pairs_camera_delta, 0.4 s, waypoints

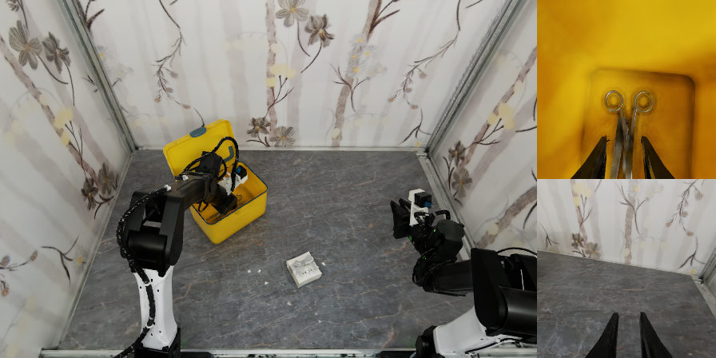R 369 73 901, -24 -66 71, 97 -20 14, 23. L -124 78 1028, 31 29 91, 71 57 -42, 35. Camera 879, 1 -64 -77

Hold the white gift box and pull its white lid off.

R: position x=+0 y=+0 z=+0 grip=-1 | L: position x=+12 y=-74 z=-114 rotation rx=+14.2 ry=+2.4 rz=-4.4 grip=+1
